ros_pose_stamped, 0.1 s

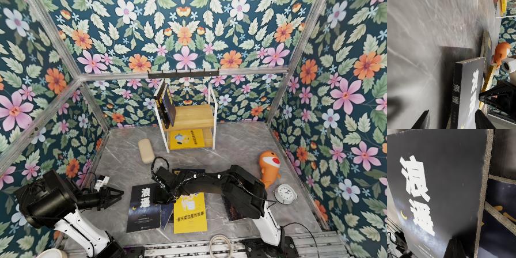R 198 166 47, -4 57 -82, 7 -82 -57, 0. L 237 350 50, 33 -80 -50, 11 -49 86, 46. Camera -99 0 821, 70 -3 -71, -6 -100 -2
right_pose: {position: {x: 0.1982, y: 0.1659, z: 0.0465}, orientation: {x: -0.953, y: -0.038, z: 0.007, w: 0.301}}
right_gripper: {position: 0.0000}
left_pose: {position: {x: 0.2367, y: 0.3496, z: 0.0498}, orientation: {x: 0.856, y: 0.131, z: 0.119, w: 0.486}}
left_gripper: {position: 0.0463}

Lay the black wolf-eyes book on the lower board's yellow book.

right_pose: {position: {x: 0.1964, y: 0.1643, z: 0.0426}, orientation: {x: -0.956, y: -0.035, z: 0.010, w: 0.291}}
left_pose: {position: {x: 0.2332, y: 0.3401, z: 0.0454}, orientation: {x: 0.841, y: 0.145, z: 0.088, w: 0.513}}
left_gripper: {position: 0.0470}
